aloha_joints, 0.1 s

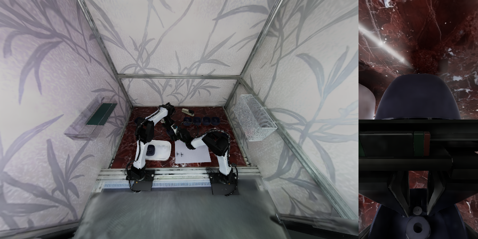R joints 48 119 53 47 0 0, 351 94 85, 63 71 -32, 75 -66 0, 84. L joints -23 126 109 -76 8 -72, 371 117 89, -10 -11 -99, 74 -67 0, 23. Camera -140 32 867, 63 0 -78, 3 -100 2
[-0.402, 2.201, 1.896, -1.318, 0.138, -1.250, 0.25, 0.836, 2.076, 0.921, 0.822, -0.002, 0.002, 0.90]

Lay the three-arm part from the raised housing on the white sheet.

[-0.403, 2.199, 1.892, -1.318, 0.135, -1.254, 0.24, 0.836, 2.076, 0.921, 0.821, -0.003, 0.002, 0.83]
